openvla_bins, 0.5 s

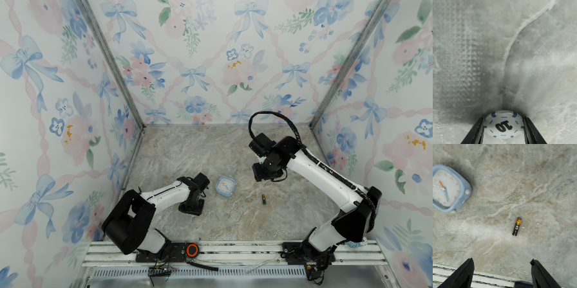R 195 136 753, -2 48 88, 98 -18 11, 54. L -108 322 849, 0 65 76, 98 15 -13, 39. Camera 875, 0 -63 -77

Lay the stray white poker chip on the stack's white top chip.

96 162 119 139 106 111 145 128 128 128 129 127 127 144
